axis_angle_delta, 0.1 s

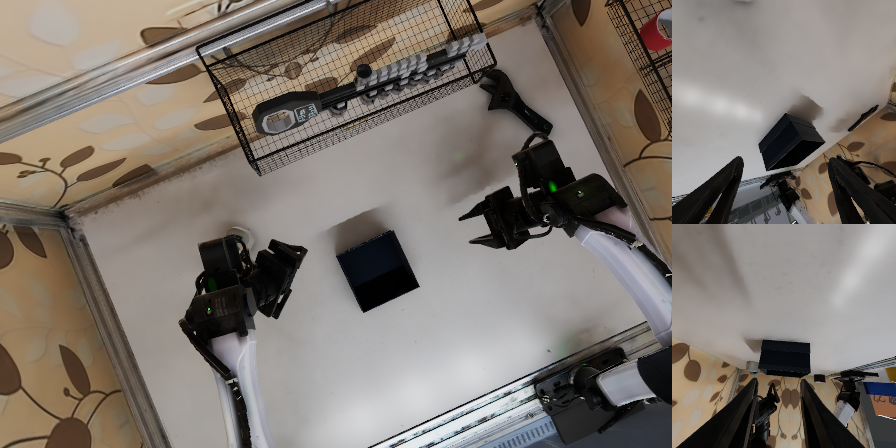R 385 -192 116, 5 60 -80, -100 1 -5, 41. L 448 147 127, 1 -52 -85, 62 -67 41, 83. Camera 451 61 976, 5 -3 -100, -40 -91 0

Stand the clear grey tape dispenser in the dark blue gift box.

right position: 0.1 0.1 -0.4; rotation: 0.26 0.95 -0.15 0.5; gripper: 4.0
left position: 0.2 3.8 -1.8; rotation: 0.57 -0.19 -0.80 15.7; gripper: 8.4
